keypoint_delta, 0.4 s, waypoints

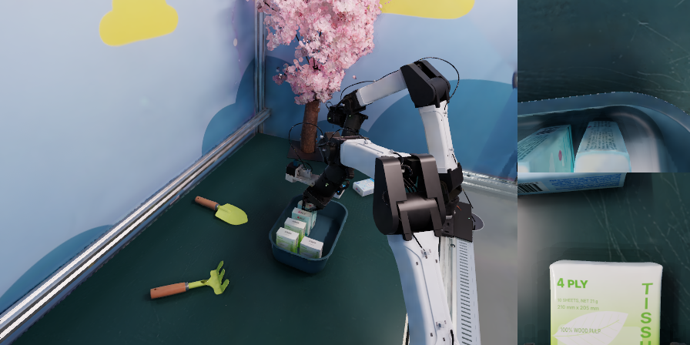R 296 625 973, -23 91 -33, -81 1 59, 74. L 140 591 705, -38 90 19, 55 6 83, 19. Camera 651, 0 56 83, 100 0 0

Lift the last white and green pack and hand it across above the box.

R500504496502501497497501505 L501497503502498506506501513
